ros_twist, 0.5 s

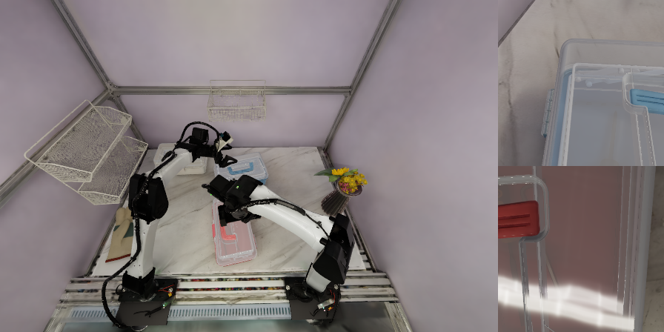R 210 -33 178, 17 4 -98, 21 -98 -1, 92. L 537 11 172, 28 -84 -47, -95 -31 0, 92. Camera -55 -61 801, 63 -1 -77, -1 -100 1

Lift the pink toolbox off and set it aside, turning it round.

right_twist: {linear: {x: 0.000, y: 0.003, z: -0.001}, angular: {x: 0.00, y: 0.00, z: 0.00}}
right_gripper: {position: 0.092}
left_twist: {linear: {x: 0.002, y: -0.004, z: -0.001}, angular: {x: 0.01, y: 0.01, z: -0.02}}
left_gripper: {position: 0.092}
